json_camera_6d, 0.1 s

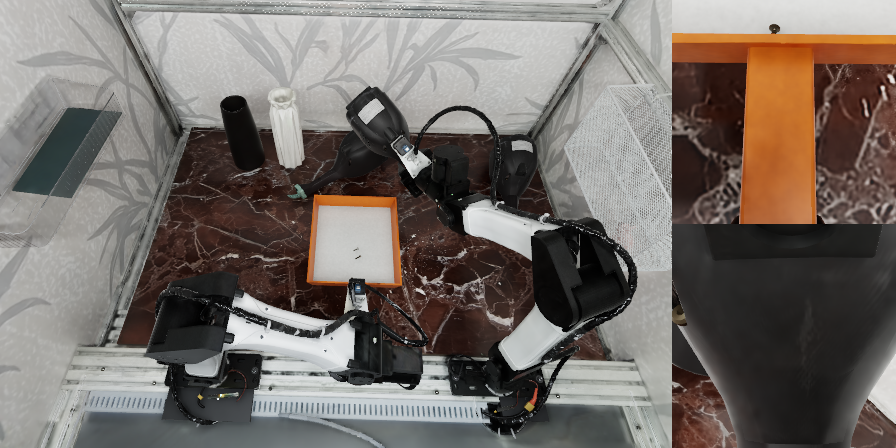R 180 -157 875, -29 -56 78, 74 -64 -19, 44. L 37 209 752, 1 -10 100, 100 2 0, 28. Camera 832, 0 -53 -85
{"right": {"position": [0.180, -0.157, 0.875], "rotation": [-0.607, -0.522, -0.599, 0.741, -0.644, -0.189], "gripper": 0.044}, "left": {"position": [0.037, 0.209, 0.752], "rotation": [0.022, -0.995, -0.099, 1.000, 0.022, -0.003], "gripper": 0.028}}

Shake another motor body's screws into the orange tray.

{"right": {"position": [0.160, -0.155, 0.845], "rotation": [-0.634, -0.466, -0.617, 0.708, -0.671, -0.221], "gripper": 0.000}, "left": {"position": [0.037, 0.209, 0.752], "rotation": [0.022, -0.995, -0.099, 1.000, 0.022, -0.002], "gripper": 0.000}}
